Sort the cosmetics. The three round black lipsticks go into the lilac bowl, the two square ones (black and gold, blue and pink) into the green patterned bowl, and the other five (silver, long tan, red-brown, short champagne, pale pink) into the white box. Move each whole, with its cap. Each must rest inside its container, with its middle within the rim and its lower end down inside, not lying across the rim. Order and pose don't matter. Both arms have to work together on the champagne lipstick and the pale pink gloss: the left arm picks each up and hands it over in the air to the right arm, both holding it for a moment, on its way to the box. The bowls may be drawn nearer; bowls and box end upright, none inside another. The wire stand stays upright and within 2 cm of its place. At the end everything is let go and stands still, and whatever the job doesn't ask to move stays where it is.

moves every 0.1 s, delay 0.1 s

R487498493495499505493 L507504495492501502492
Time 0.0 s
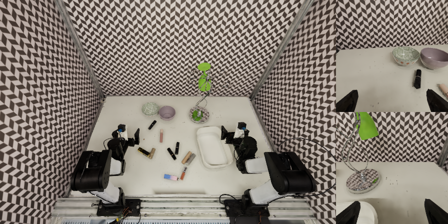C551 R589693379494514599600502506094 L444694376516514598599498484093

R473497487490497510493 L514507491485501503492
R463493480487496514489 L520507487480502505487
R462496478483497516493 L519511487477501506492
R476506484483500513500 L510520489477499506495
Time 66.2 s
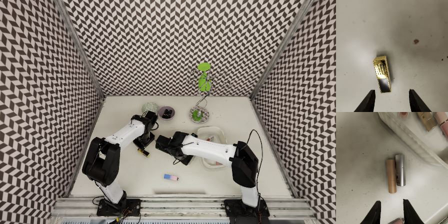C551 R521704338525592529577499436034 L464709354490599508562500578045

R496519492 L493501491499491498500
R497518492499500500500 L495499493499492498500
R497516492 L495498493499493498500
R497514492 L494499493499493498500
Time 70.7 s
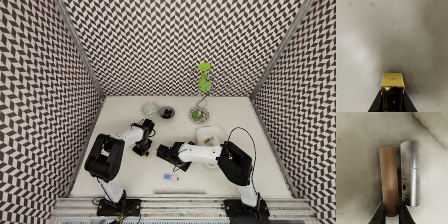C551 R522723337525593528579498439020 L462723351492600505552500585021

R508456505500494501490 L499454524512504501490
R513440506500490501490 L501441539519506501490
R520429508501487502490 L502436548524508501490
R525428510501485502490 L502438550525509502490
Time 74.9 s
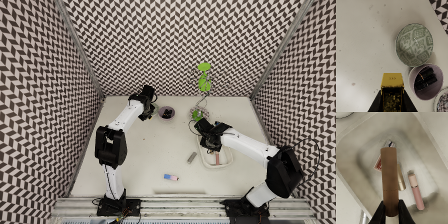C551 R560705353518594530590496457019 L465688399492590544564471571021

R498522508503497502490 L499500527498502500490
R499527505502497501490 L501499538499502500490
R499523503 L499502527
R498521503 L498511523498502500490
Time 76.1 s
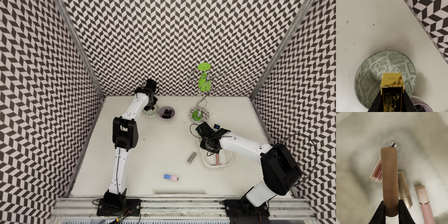C551 R559713356515593535591500459019 L467701424493588547566469568021

R502510498 L499536512
R501506499499500500514 L499536510
R500502500500500500514 L498531508
R500500500500500500513 L498520507
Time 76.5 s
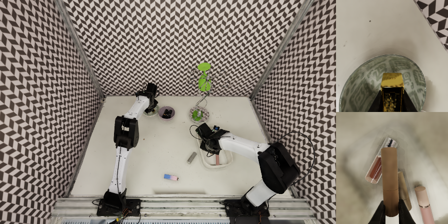C551 R559716355516593533591499459031 L467711426493588547567470568021

L498514505
R500485498 L498511504
R499470498 L498510502
R498470499 L498510501
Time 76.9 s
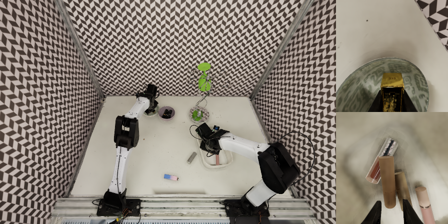C551 R560715355517593532591497460032 L467712427493587548567468567021

R494460497501503501505 L498511501499500499514
R493455492501505501505 L498510500499500499513
R490449489501506501500 L498509500499500500512
R483452483502508501505 L499506499
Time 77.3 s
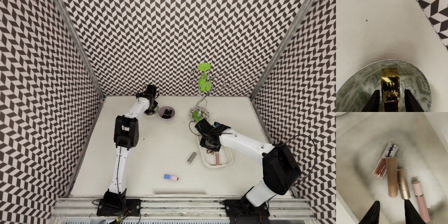C551 R556704356516593532591499458037 L466714428494588548566468568033

R479458477501509500505
R478466473500510499500
R477481473500511498505 L501490497
R476496474500512497505 L501480494
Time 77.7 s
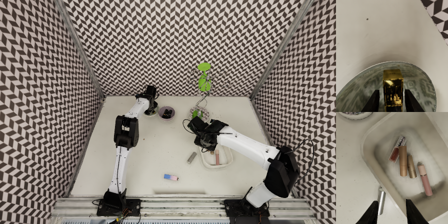C551 R546693350514593533589503455043 L466715428494588548566468568033

R476507474499512496500 L501473492
R476514478500512496500 L502460490500500500506
R477516484502512498500 L503448489501500500506
R480517488503512498500 L504441489
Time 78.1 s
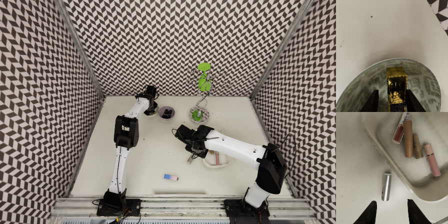C551 R536699341519594528586498449046 L466713426493589544567471569039

R486512493504510499500 L504445490503500499500
R490511498505509500500 L503453491504500499500
R493510502505508501500 L502462493504500499500
R496511503504506500500 L503468495503500499500
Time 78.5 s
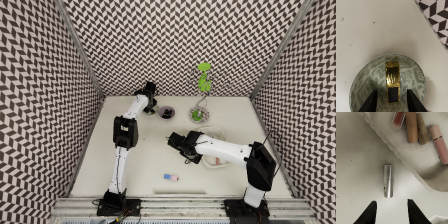C551 R532705339521594528582498443046 L466706425493589545567471569039

R498513502503505499500 L503472495
R500512500503504498500 L504473495503500499500
R500510500503503498500 L504473497504500499500
R500509500502503498500 L503474498504500499500
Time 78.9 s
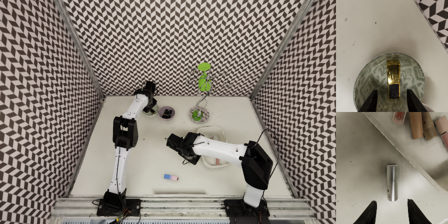C551 R531709339521594528580500440046 L465704424493589544567471569039

R500509500502503498500 L503479499504499499500
R501509500502503497500 L503488500
R502507499502503497500 L501498500
R503504499502502497500 L499504501
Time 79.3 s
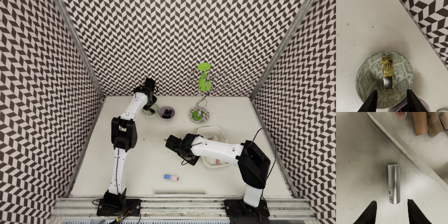C551 R530712340521594527579500439046 L467698424494588548567468567039

R503501499502501497500 L498505501
R504500499502501497500 L498505501
R504500499502501497500 L498505501
R504500499502501497500 L498505501
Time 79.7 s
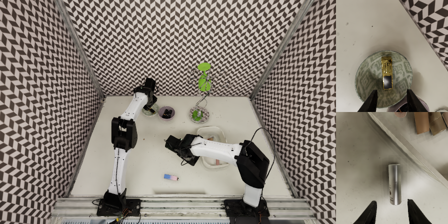C551 R530712340521594528579500439046 L467698424494588548566468568039

R504500498501501497500 L499504500
R504500499 L499504500
R504500499 L499504500
R503500499 L499504500
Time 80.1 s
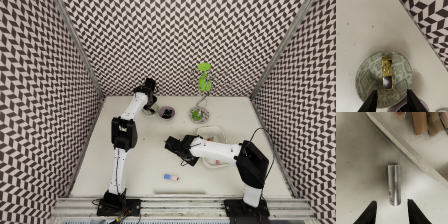C551 R530712340523593529578500438046 L467698424494588548566468568039

R502499499 L500504500
L500504500
L500504500
L500504500
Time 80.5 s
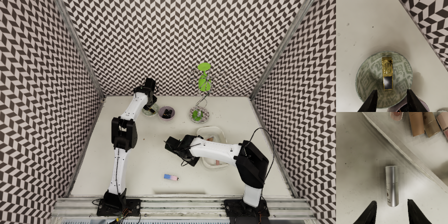C551 R531712339525593529578498438046 L466698424494588548566468568039

L500504500
L501504500
L500504500
L500504500
L500504500
L500503500
L500503500
L500503500
L500503500
hold
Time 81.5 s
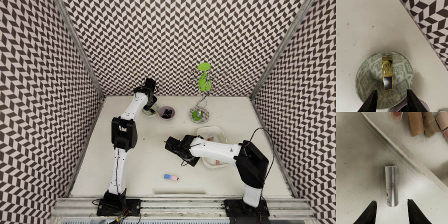C551 R531712339525593529578498438046 L467698424494588548566468568039

hold
hold
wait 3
R503514505
R507528509500499501500
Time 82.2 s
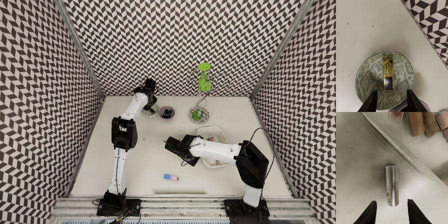C551 R531712340524593529578499438046 L467699424494588547566468568039

R508529509
R509530508
R504526510
R501519507
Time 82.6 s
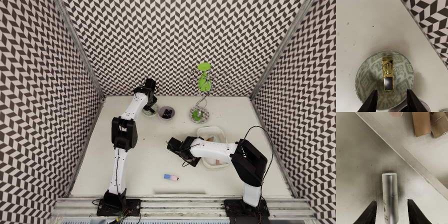C551 R533720342524593529578499438046 L467699424494588547566468568039

R501513504
R500507502
R501505500
R502505499
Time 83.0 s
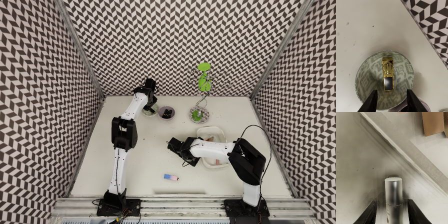C551 R533722343523593529579500438046 L467699424494588547566468568039

R503505499
R503504499499499499460
R502503500500500500460
R501501500500500500474
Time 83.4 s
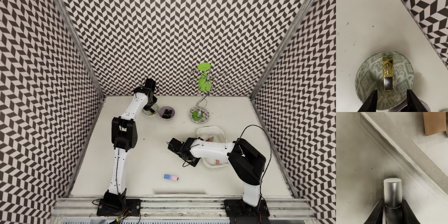C551 R533723343523593529579499439021 L467699424494588547566468568039

R501501500500500500480
R501501500500500500480
R501501500500500500480
R499487499
R497473498
R497455498
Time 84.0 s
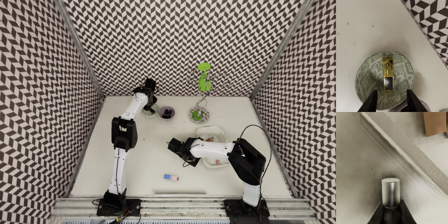C551 R534722343524593529580498439021 L467699424494588547566468568039

R496438499
R498428498
R502424496
R506444494
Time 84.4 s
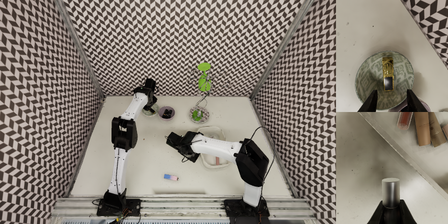C551 R531706345522593530580501439022 L467699424494588547566468568039

R508466492
R509483491498501498490
R506487494
R503487496
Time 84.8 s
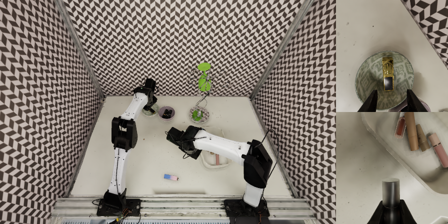C551 R533701343524593528580498439022 L467699424494588547566468568039

R501487497
R499487498
R498488500502501502490
R498492500
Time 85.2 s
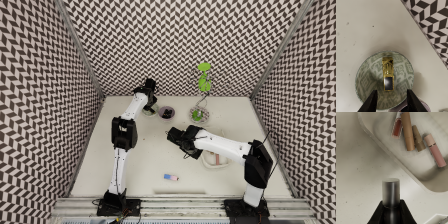C551 R533698343524593528579498439022 L467699424494588547566468568039

R499497499
hold
hold
hold
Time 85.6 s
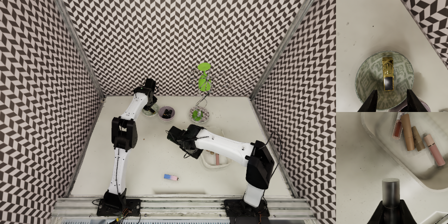C551 R533697343524593529579499439022 L467699424494588547566468568039

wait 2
R515500501500495500490 L504501489500508501500
R530499502500490500490 L508502477501515503500
R530498503500489500490 L508497477501516502500
R531495507501487501490 L512476484507518500500
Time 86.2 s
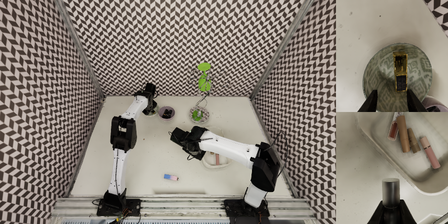C551 R540697341523593529582498442021 L466709415494592539572477565039

R530497508501484501490 L515464490512519499500
R534500506500482499490 L513469484510520500500
R536504507500481500490 L514476479508521501500
R534508508500479500490 L515478481508522501500
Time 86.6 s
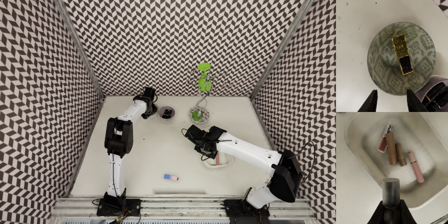C551 R552695342519593533588499452022 L468706409500590544582474552039

R531513507499479500490 L514479482508521501500
R522523508499478500490 L515477482508522500500
R513533509500477501490 L515476482509522500500
R508537509501478502490 L514476482509521500500
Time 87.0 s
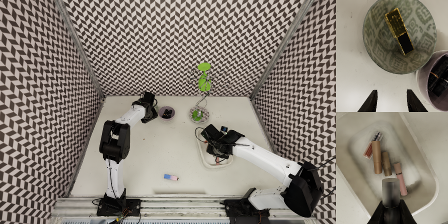C551 R565701342515593533594496466022 L471706401507590544590476535039

R501538510502481503490 L515477477509524501500
R495535513503483504490 L517478473509527501500
R490529514504487504490 L518480469508529501500
R490524514504491504490 L519480468508530501500
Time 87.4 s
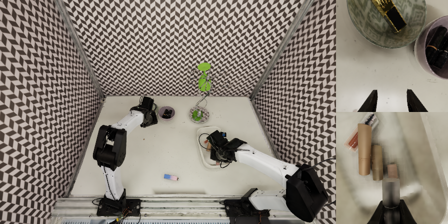C551 R568712341511594533598495480022 L474706391515589542596477514039

R490516513503495504490 L519480468508531501500
R492511511502497503490 L519482466508531501500
R494507508502497503490 L518483465508531501500
R496506506501498502490 L518484465508531501500
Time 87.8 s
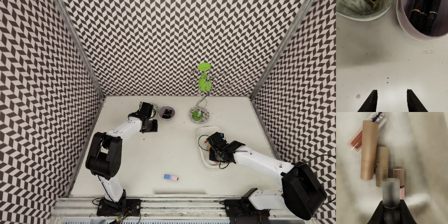C551 R566715343508593536599498483022 L477706379524589539597480487039

R497507504500498501514 L518484465508532501500
R497506504500498501514 L519485464508532501500
R498506503500498501513 L518486462507532501500
R499505501 L518488460506531501500
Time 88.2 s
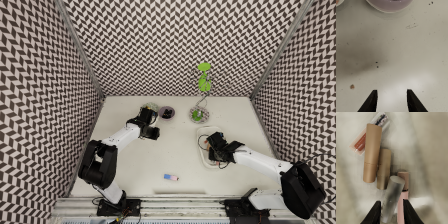C551 R566716344507593536599499484034 L481705368532589534590483459039

R499490497 L516489459505531502500
R499476495 L516491458504531502500
R499461492 L514492459504530502500
R498449492 L513493461503528501500
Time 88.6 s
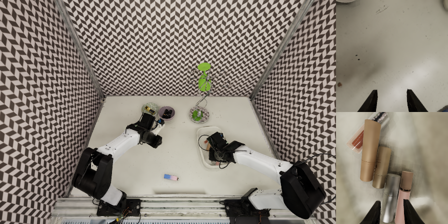C551 R566713343507593535599499485035 L485704357537589527575488435039

R498453490 L511493467503523500500
R502456486498501499506 L511493467503523500500
R505458483497502498506 L511493464503524500500
R505463485498503498500 L510493468502521500500
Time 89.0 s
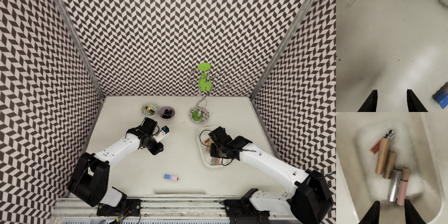C551 R564699343505593537599500486040 L488705348539590520560491420039

R505474488499503499500 L511494466502522500500
R506486490499503498500 L511495463502524501500
R506492493499503498500 L512497456502527501500
R504492496 L513497454502529501500
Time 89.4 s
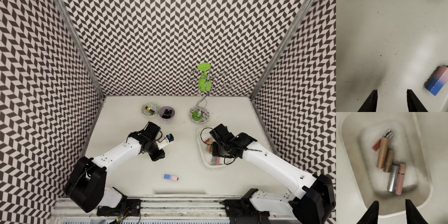C551 R565695340506594535599499486040 L491706338540591512541494409039

R502491498 L513498455501529501500
R502491499 L512500456501529502500
R501491500 L508498468501521500500
R502493501 L506499470501519500500
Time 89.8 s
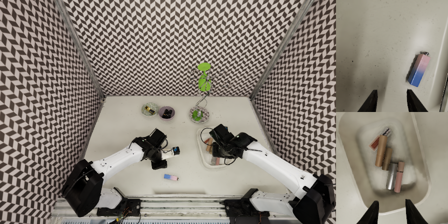C551 R565694339506594535599499485040 L496707326538592502515496401039

R501496500 L506499473501517500500
L507500473501517500500
L505499479500514499500
L503500485500511500500
